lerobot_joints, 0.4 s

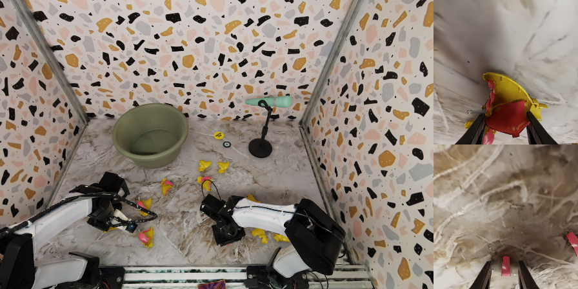R joints 53 83 40 -49 -1 37, 120 -143 13, -1 -1 -100, 28 -96 1, 29. L joints -14 71 36 -51 -13 99, 188 295 36, 14 20 -97, -92 39 -5, 44. Camera -161 -72 876, 65 -4 -76, -2 -100 3
{"right_j1.pos": 53.2, "right_j2.pos": 82.6, "right_j3.pos": 40.3, "right_j4.pos": -48.7, "right_j5.pos": -0.8, "right_j6.pos": 36.7, "right_grip.pos": 32, "left_j1.pos": -14.1, "left_j2.pos": 70.7, "left_j3.pos": 35.6, "left_j4.pos": -50.6, "left_j5.pos": -13.3, "left_j6.pos": 98.6, "left_grip.pos": 47}

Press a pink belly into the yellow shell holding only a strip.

{"right_j1.pos": 53.2, "right_j2.pos": 82.6, "right_j3.pos": 40.3, "right_j4.pos": -48.7, "right_j5.pos": -0.8, "right_j6.pos": 36.7, "right_grip.pos": 31, "left_j1.pos": -13.7, "left_j2.pos": 72.0, "left_j3.pos": 34.4, "left_j4.pos": -50.0, "left_j5.pos": -12.5, "left_j6.pos": 99.7, "left_grip.pos": 0}
